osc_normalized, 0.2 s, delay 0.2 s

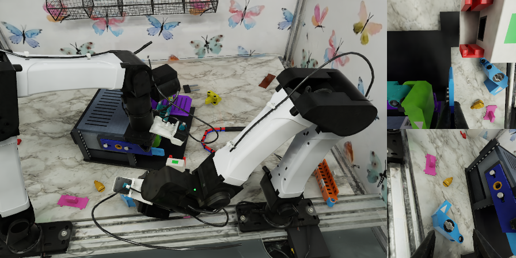R 67 29 92, 53 66 -53, 83 -29 47, 50. L 184 12 115, 0 0 -100, -96 27 0, 5. Camera -307 -70 685, 69 -6 -72, -10 -100 -1

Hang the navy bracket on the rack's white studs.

[0.000, 0.000, 0.000, 0.000, 0.000, 0.000, -0.04, 0.006, 0.013, 0.005, 0.001, -0.004, -0.001, 1.00]
